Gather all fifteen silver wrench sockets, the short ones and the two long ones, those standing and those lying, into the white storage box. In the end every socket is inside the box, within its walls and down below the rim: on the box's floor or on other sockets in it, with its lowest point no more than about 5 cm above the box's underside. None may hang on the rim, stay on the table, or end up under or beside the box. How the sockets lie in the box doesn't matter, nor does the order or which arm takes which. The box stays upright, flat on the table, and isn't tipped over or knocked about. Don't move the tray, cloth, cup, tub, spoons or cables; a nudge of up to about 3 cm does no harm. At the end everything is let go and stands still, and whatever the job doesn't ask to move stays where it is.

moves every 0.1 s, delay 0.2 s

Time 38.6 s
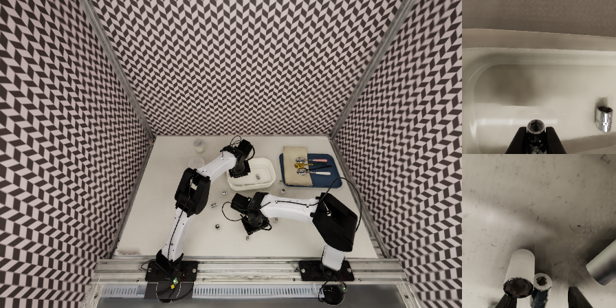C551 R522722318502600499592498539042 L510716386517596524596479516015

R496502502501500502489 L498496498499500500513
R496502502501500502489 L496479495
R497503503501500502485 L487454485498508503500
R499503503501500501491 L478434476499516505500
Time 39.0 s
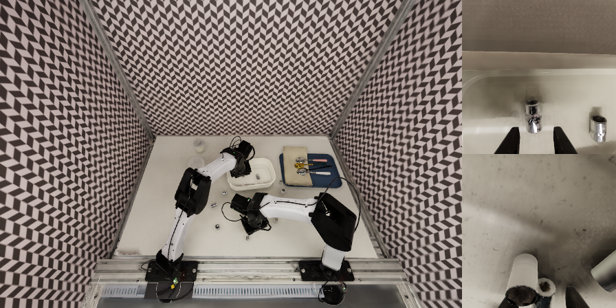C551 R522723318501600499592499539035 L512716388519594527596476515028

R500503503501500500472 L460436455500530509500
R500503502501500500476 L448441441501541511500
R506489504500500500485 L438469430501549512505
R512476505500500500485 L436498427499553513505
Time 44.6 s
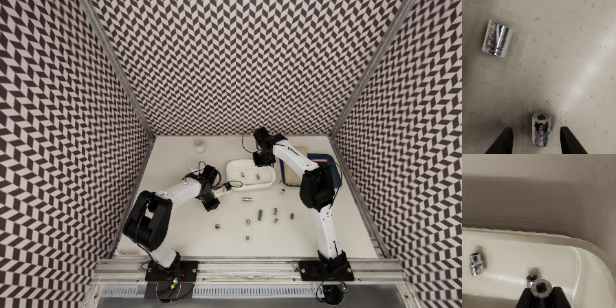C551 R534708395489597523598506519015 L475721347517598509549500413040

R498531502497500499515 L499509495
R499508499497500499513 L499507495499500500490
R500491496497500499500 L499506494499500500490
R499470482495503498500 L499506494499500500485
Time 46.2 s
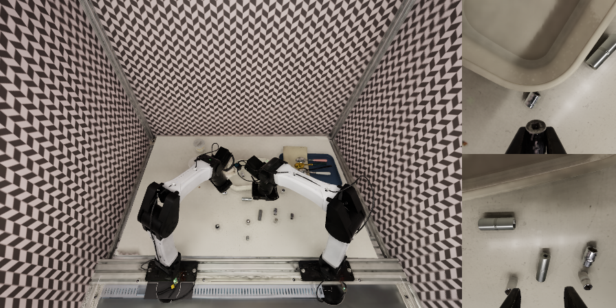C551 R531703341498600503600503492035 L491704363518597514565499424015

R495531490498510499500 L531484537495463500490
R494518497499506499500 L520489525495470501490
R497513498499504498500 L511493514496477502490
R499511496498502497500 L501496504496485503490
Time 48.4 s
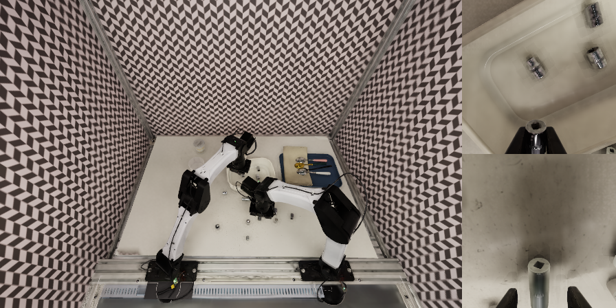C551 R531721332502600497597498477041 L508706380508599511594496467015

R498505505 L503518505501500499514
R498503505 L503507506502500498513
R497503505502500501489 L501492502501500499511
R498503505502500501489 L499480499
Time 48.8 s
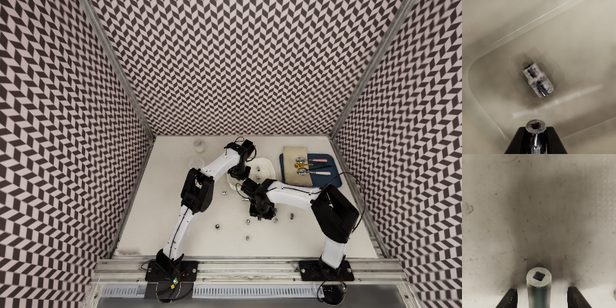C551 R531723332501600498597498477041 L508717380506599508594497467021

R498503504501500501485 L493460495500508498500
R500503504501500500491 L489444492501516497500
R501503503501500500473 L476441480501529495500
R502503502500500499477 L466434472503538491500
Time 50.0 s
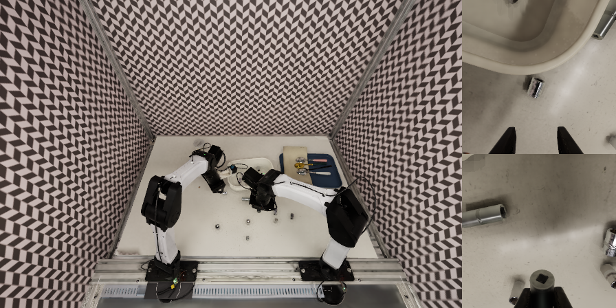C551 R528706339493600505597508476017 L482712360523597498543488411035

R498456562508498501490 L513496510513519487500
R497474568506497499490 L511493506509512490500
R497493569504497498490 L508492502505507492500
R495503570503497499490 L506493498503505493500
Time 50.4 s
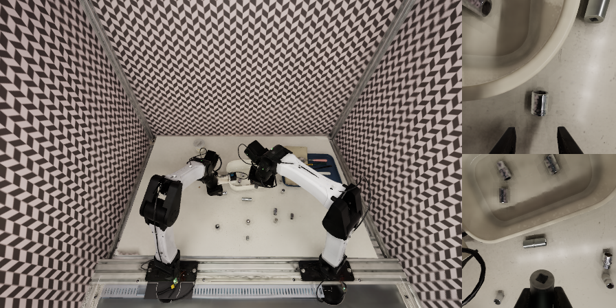C551 R525687358487598516596517476017 L484717363532595502519496402035

R496515557503497499490 L505493497501503494500
R497522545502496500490 L505494496501503494500
R498519524502496500490 L504493497501502495500
R496512516503497502490 L503493499501501497500
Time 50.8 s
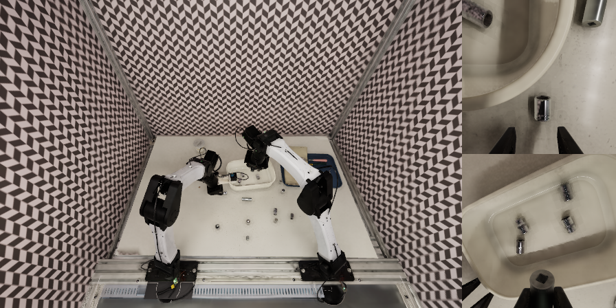C551 R523693381489598517596515476017 L485717363535594503515498401035

R494499511505498503490 L502492500
R494493509505498503490 L501495501
R495490508505498503490 L500497501
R496490507504499503490
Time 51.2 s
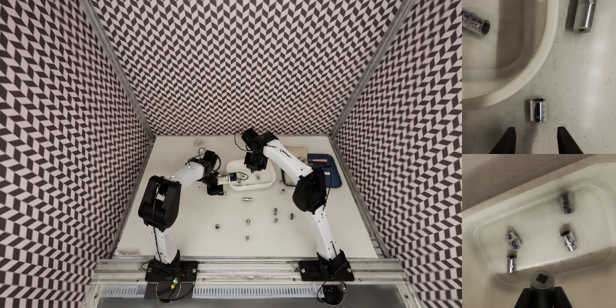C551 R524700384491598515597512477017 L485716362538592503514498401035

R496490507504499503490
R496490506504499503490
R496490506504499503490
R497490505503499503490
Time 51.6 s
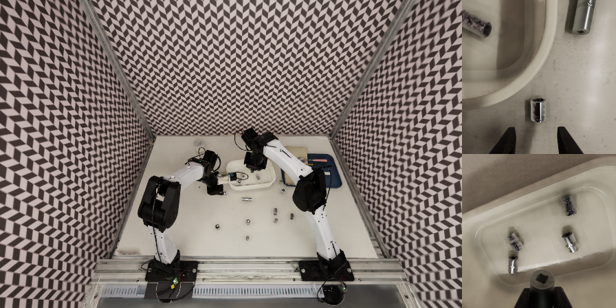C551 R523700384491598516597513478017 L486716362539592503513498401035

R498491503502500502490
R499491502
R499493501
R500497499
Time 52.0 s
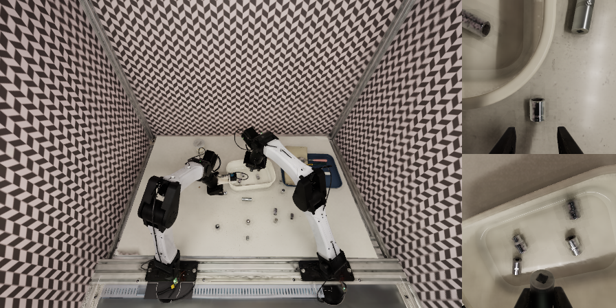C551 R522699386489598518597515479017 L485716362539592503513498401035

R501498498
R501499498
R501499498
R501499498
hold
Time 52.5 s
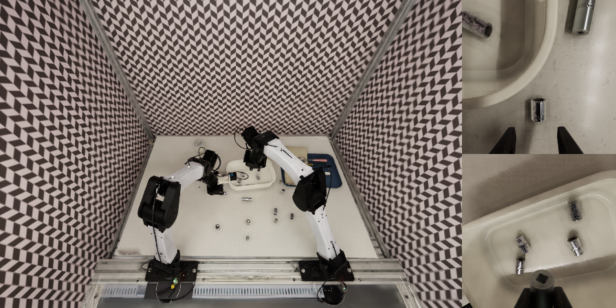C551 R522698386488598519597516479017 L486715362539592503513498401035

hold
hold
R500514500 L505511503502500500500
R500529500 L511520505503500499500
R500547500 L511524503
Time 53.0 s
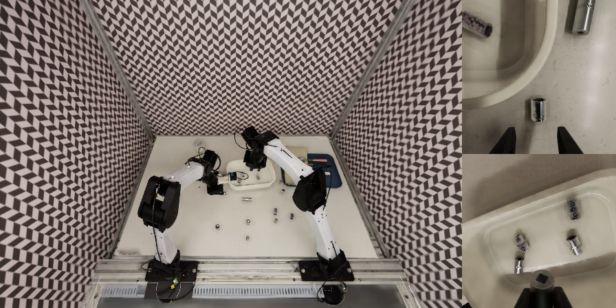C551 R522698386488598518597515479017 L486715363539592504513498401035

R498554504 L509529497499501501500
R495544508505500503490 L506529493496501502500
R493530512507500504490 L503526492496501502500
R492515513507500504514 L501521492496500501500
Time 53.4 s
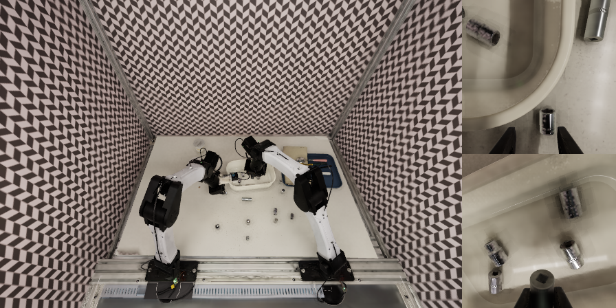C551 R524714382492599513597511478017 L488718365540591507514502401035

R493506511506500503512 L501518492496500501500
R496488506504500502511 L501517493497500501492
R500475500 L501516493496500501492
R506453485500496499500 L501517492496500501489
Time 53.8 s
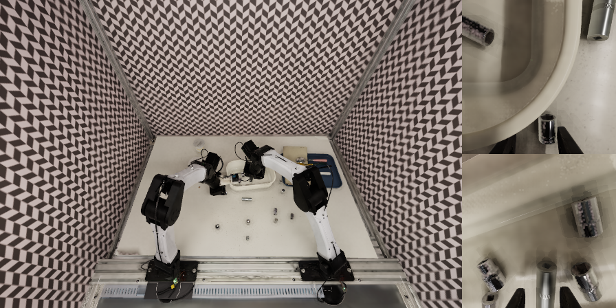C551 R523719385489598518597515479028 L488720365540592507513502401033

R511434474500492498500 L501517492496500501493
R519435453499485495500 L500514492497500501476
R524446438497479493500 L501508495498500501479
R530473424494475490500 L495492493498500501485
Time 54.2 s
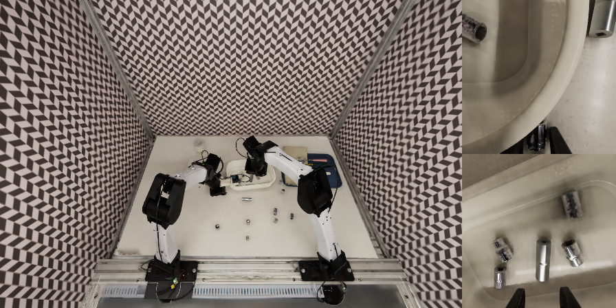C551 R525706382488598518597515482028 L488722364539592506514500401018

R531495417491472488500 L488480490498501501485
R531514417491471488505 L483456493500499503485
R530520422492471489505 L481432498503498504490
R529528427494471491506 L496420522510496506490
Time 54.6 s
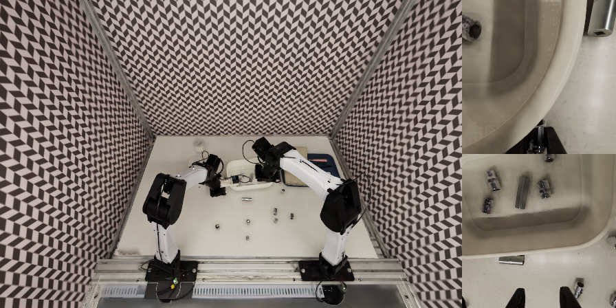C551 R534693360491599513600509502029 L488723362538592503514498401015

R526533433495471493500 L511421542514494508490
R520540447496473494500 L525445551513492511490
R514544460496475495500 L535471550509490513490
R505539479498480497500 L532496544505489514490
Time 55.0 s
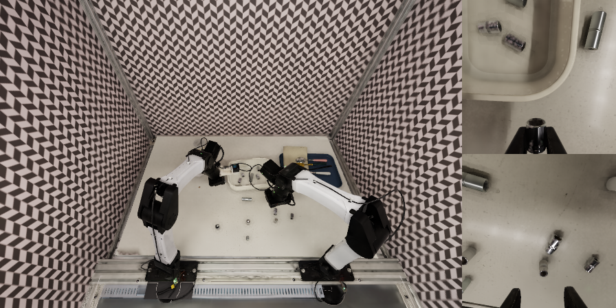C551 R545701335498600502596502528035 L489701371534593514517509402015

R501534490499484498500 L526504541505489513490
R497520499501490500500 L514499532506490510490
R497513500500493500500 L508492526507491507490
R499510498499495499500 L500489516505494505490
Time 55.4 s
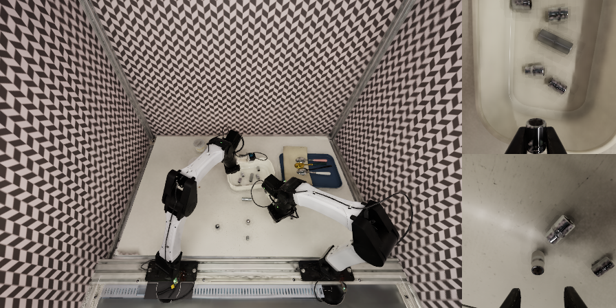C551 R548711327500600500590500543035 L503700385522595522521517404015

R500510496498496498500 L497488510504496503490
R501510495498497498500 L495490506503497502490
R502510494498497497500 L496491504502498501490
R502509494498497497500 L497490505502498500490
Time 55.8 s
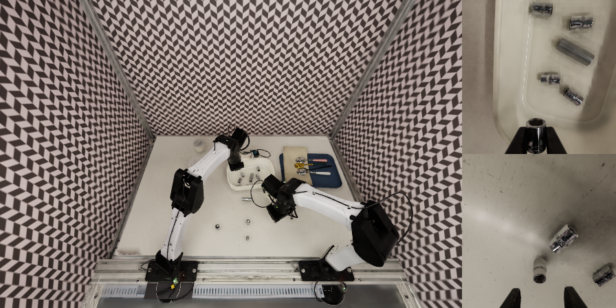C551 R547711328498600502589501546035 L505700389516595525525521405015

R501506496498498498500 L498490505
R501503499 L498491506503499500490
L498495504
L498497502
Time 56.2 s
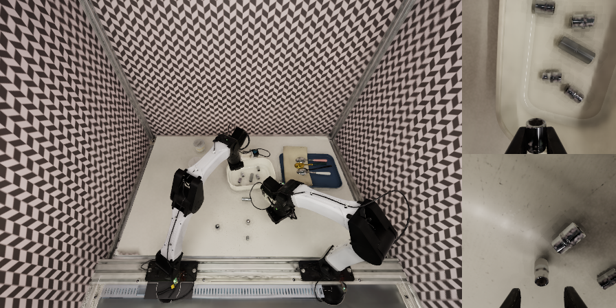C551 R547714327500600500588500548035 L504699389516595526525522406015

L499498502
L500498501
L500498501
L501498501
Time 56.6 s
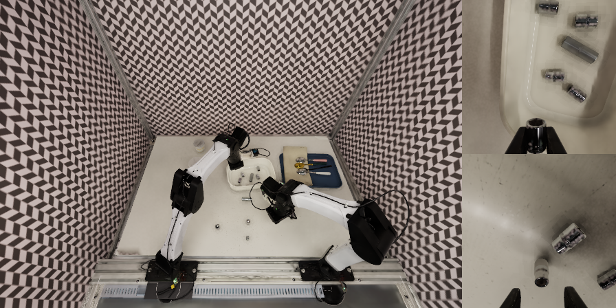C551 R547714327500600499587500548035 L504699390515595527526523406015

L501498501
L501498501
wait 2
R498511502501500501500 L500514500497505503490
R495523505503500502500 L500529500495510506490
R498526502501500501500 L500549498491516510490
R499521500501500500500 L498565494487520514490
R497510502 L498559493487519513490
R496503504 L497545492489517510490
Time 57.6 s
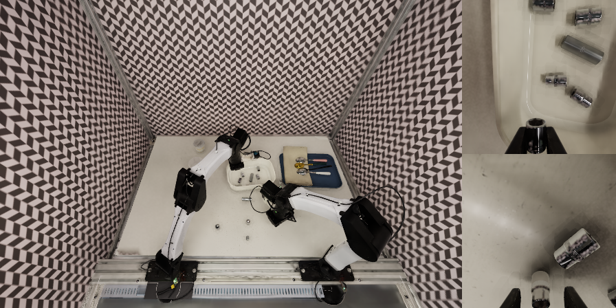C551 R548721326501600498587500548035 L505706391513596523517521404015

R496500504502500501491 L496523493493512506514
R497500502501500501491 L496509494496508503513
R497500502501500501488 L497490493498505501511
R497500501501500500493 L497477492499503500500
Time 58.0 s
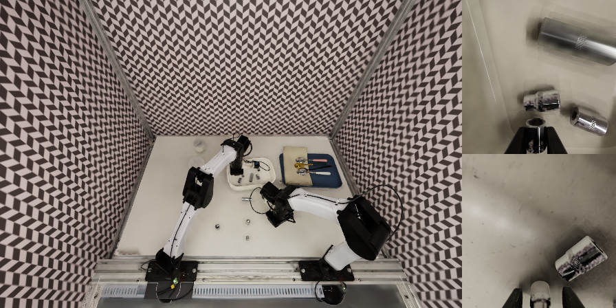C551 R548722326501600499587500548030 L505719391506599513502513401021

R498500501500500500476 L494454482500496498500
R499500500500500500479 L491435472501490496500
R498487504500501500485 L484429453500480495500
R498474507500501500485 L480432439499472494500
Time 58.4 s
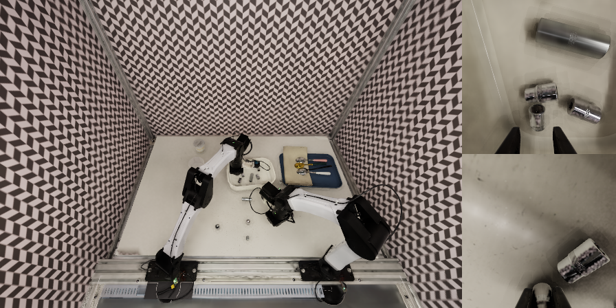C551 R548722326501600500587500549015 L504714390506599513501513401027

R494459524501501501485 L477456426496467494500
R493450538 L477477422494465494500
R493454551502501501490 L476497422493463495506
R496463555501500500490 L477504427493462495506
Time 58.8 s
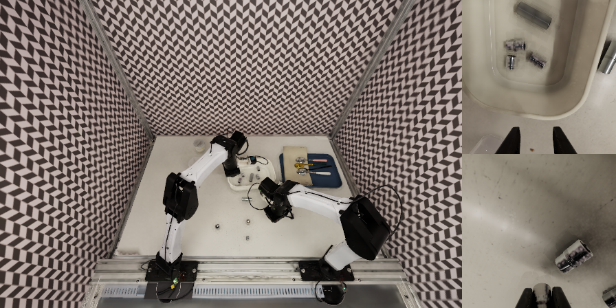C551 R545715331499600502587500549015 L497694371508599515526512404027

R497474555501499499490 L479512430494461496510
R496478558501499499490 L479517432493460497507
R495481561502499500490 L479527433492460499509
R494483564503499501490 L479534436492459501505
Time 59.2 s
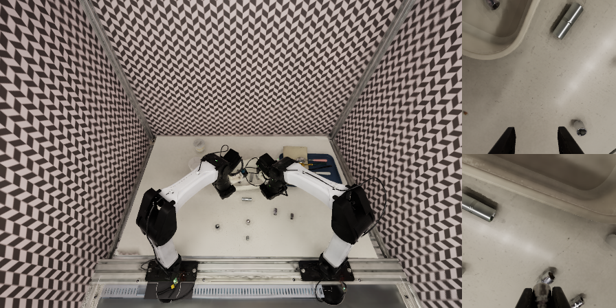C551 R540703351496600506589500546015 L490696346506599509557504418037

R495487557 L482539447493462503500
R496490550502499501490 L486541458494465503500
R499493534 L492534476496472502500
R502495523 L495528487498478501500
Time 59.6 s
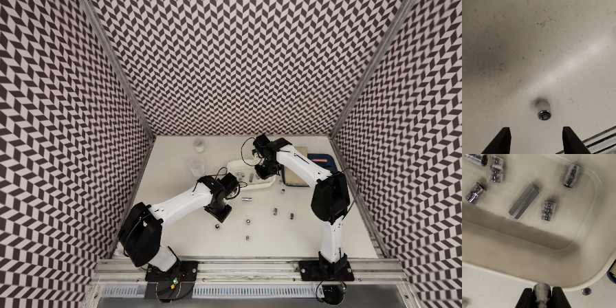C551 R536699373494599512589500546015 L483707326501600501582500442044

R504496511 L499515494499486500500
R504497504 L498510495499492500500
R505498499 L497508493498496501500
R504497500 L495508492497498502500
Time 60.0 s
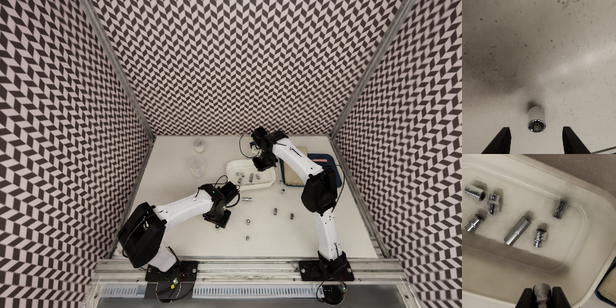C551 R535698382494599513589499546015 L483714323501600501592499460044

R503497501 L493508491497499503500
R503497502 L493508490497500503500
R503497502 L494506491497500503500
R502498502 L496503494
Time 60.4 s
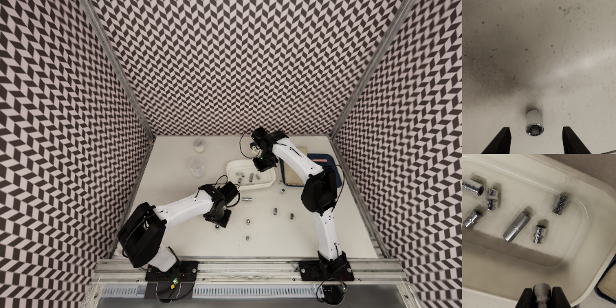C551 R535698381495599511588499547015 L483715323502600501593499463044

L498501497
L497501498
L498501498
L498501498
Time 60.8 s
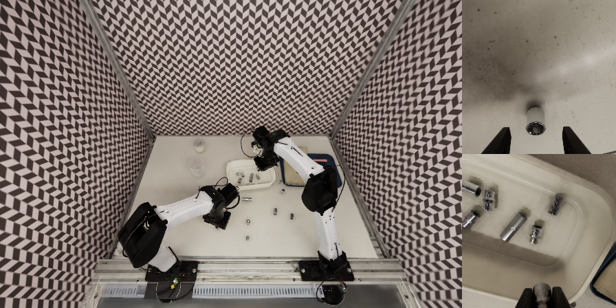C551 R536697382495599512589499546015 L482716322500600500593500463044

hold
hold
hold
hold
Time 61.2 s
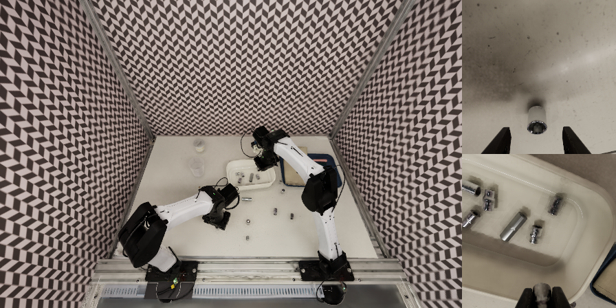C551 R536697382495599511589499547015 L482716321499600499593500463044

hold
R499513500 L501500499
R499526500 L501502497501500499500
R500542499 L502509498
R499547501 L503516501502500498500
R496537505504500502490 L503516503502499498500
R495527508506500503490 L502515502501499499500
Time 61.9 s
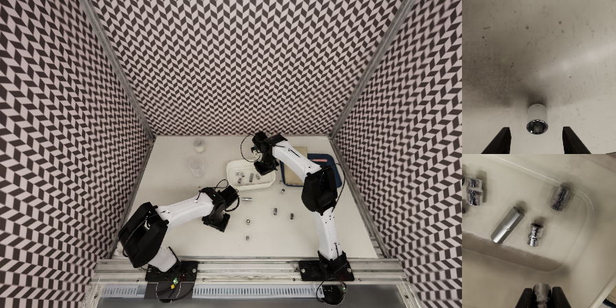C551 R537707379497600507588499547015 L481718319498600498593501462044

R494514509506500503514 L503509503
R496507507504500503513 L504504504
R497486505503500502511 L504501505502500498490
R500471501 L504500504502500498490
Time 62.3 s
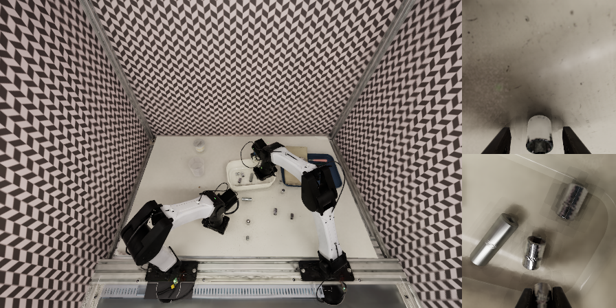C551 R537716380496600509588499547021 L480722319497600497593501462044

R509448494502504501500 L503500503502500498485
R519431486502507501500 L502500503501500499491
R540435470502513501500 L502500502501500499470
R555440461504518501500 L501500502501500499474
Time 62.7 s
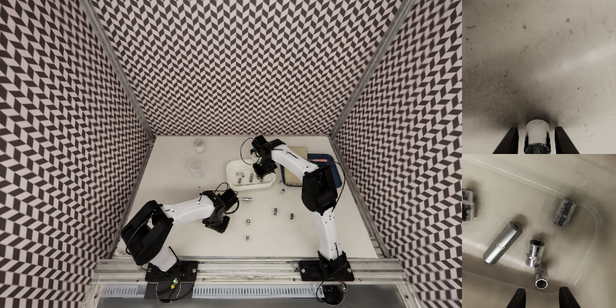C551 R537710381495599511589499546027 L481723319498600498593501462028

R562477456505521501512 L502487505501500499482
R559513459505521500512 L503474508500500500482
R540541474505519501509 L511460526502499499482
R524549492507518501500 L518450543504499497490
